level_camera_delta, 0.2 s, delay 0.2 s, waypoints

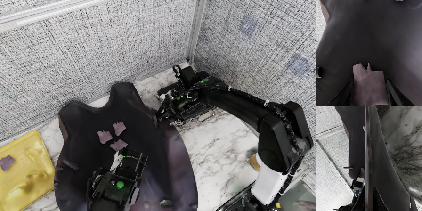R -10 573 299, -83 47 -31, 54 81 -22, 11. L -193 605 86, -63 74 24, 69 67 -26, 51. Camera 752, -1 85 53, 100 1 0

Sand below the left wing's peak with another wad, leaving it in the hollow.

R500500500501500500490 L466441480492508495459
